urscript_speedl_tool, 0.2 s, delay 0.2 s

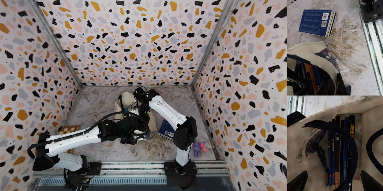R -36 695 367, -35 93 -13, -18 8 98, 91. L -21 692 263, 55 81 20, -15 33 -93, 8. Camera 895, 0 77 64, 100 0 0

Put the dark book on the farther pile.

speedl(in_tool([0.001, 0.003, 0.000, -0.01, -0.01, -0.01]), a=5) # right
rq_move(1) # right
speedl(in_tool([0.000, 0.000, 0.000, 0.00, 0.00, 0.00]), a=5) # left
rq_move(255) # left
